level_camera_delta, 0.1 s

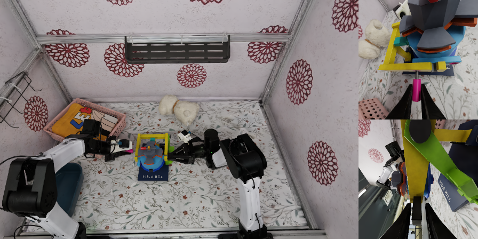R -29 782 453, -98 3 -21, 2 100 7, 26. L -230 784 481, 72 65 26, 5 32 -95, 14. Camera 900, 0 76 65, 100 0 0

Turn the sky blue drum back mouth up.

R500500500500500500499 L494499501501501500497
